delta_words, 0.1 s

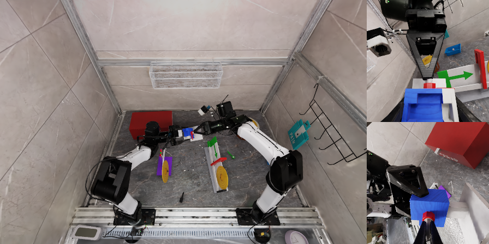R 66 638 466, -87 49 7, 44 71 55, 6. L 13 654 461, 98 6 21, 15 50 -85, 56. Camera 901, 0 77 64, 100 0 0

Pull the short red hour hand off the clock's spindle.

R right 22 up 20 away 1 tipnear 1 cw 2 close 6 L left 10 down 7 away 7 ccw 2 tipleft 1 close 40
